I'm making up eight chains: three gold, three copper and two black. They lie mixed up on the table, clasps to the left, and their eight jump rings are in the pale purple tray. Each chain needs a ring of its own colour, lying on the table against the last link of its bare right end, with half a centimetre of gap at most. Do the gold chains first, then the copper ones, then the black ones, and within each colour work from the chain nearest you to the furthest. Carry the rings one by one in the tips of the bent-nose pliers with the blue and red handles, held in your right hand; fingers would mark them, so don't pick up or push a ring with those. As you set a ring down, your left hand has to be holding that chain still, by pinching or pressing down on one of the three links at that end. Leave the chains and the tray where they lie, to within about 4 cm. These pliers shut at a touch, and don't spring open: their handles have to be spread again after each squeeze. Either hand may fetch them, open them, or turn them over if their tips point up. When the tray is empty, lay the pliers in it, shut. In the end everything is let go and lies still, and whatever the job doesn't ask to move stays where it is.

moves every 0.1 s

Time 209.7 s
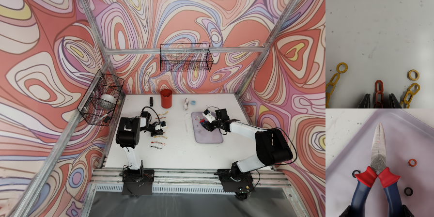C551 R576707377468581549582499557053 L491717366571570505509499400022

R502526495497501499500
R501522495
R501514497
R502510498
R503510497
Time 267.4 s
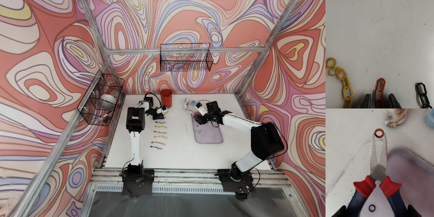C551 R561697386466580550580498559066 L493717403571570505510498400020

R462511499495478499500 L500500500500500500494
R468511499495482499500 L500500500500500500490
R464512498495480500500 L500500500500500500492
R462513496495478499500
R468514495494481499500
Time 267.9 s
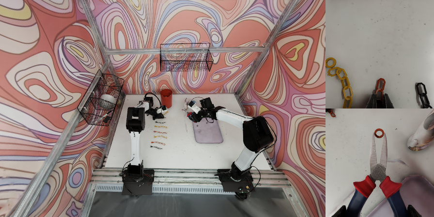C551 R549696391456579542566497575066 L493717403571570505510498400009

R465515495494479499500
R463517495494478499500
R469516494494482499500
R466522493494480499500
R466526491493479499500
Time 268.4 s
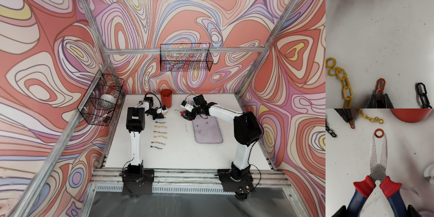C551 R537697395449579534550495587066 L493717403571570505510498400009

R470525493493481499500
R474529490493483499500
R479530486493485499500
R480529487493486499500
R484525487493489499500
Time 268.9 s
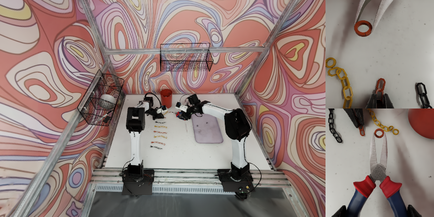C551 R529703398445580526536495593066 L493717403571570505510498400009

R487525486493491500500
R490524485493492500500
R491524486493493500500
R490524487494493500500
R490522488494493500500
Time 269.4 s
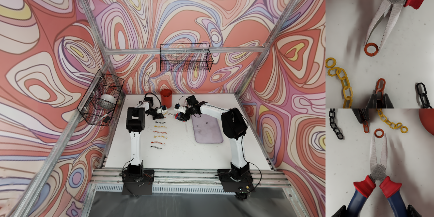C551 R527708397445581522532496595066 L493717403571570505510498400009

R490521489495494501500
R491521489495495501500
R492520488494495501500
R492519487494495501500
R493519486494495501500
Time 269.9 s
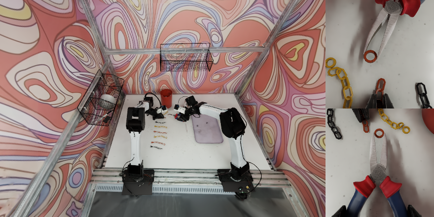C551 R526710398445580522531495595066 L493717403571570505510498400009

R493516486494496501500
R494515486494496501500
R494516485493496500500
R495516486494496500500
R498512489495497499500
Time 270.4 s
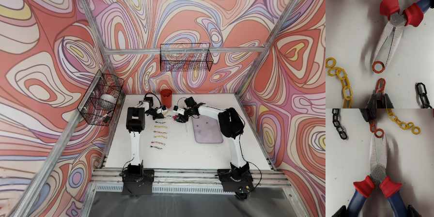C551 R524712396443580518528498596066 L493717403571570505510498400009

R501507493497499499500
R503503496
R503502497
R502502498
R502501498
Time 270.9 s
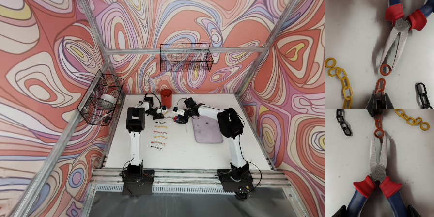C551 R524714395443581516527500596066 L493717403571570505510498400009

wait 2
R501498501
R500498501
R500498501
R500498501
R500498501
R500498501
R500498501
R499500502
R497501502
R497502502
R497503502
R498503503
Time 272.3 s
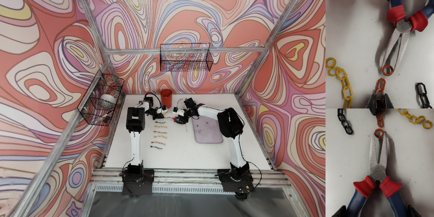C551 R524714394444581515527501596066 L493717403571570505510498400009

R498503503
R498503503
R498503503
R498503503
R498503503
R499503503
R500503503
R500503502
R500501502
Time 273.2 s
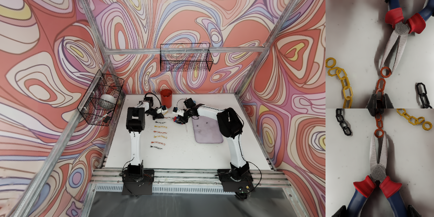C551 R524715394443581516527500596066 L493717403571570505510498400009

hold
hold
hold
hold
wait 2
R501500499499500500507
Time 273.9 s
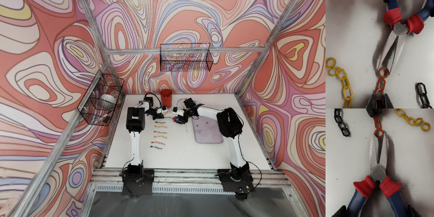C551 R523715395443581516527500596066 L493717403571570505510498400009

hold
R501500499499500500514
hold
hold
R502502498499500500496
